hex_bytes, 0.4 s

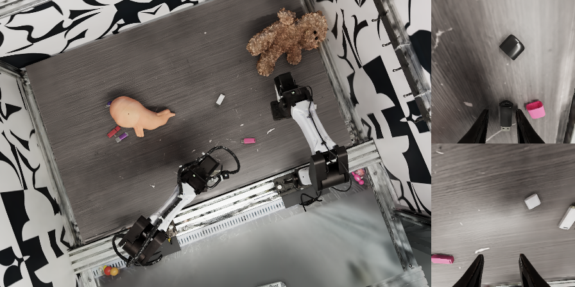R 241 1321 182, 1 100 -3, 98 0 18, 41. L -71 1370 -60, 1 100 1, 14 1 -99, 33. Camera 1389, 0 100 5, 100 0 0

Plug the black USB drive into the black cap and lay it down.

7FC8057FF8008008008B97FB8057FD7FA8137F79EC
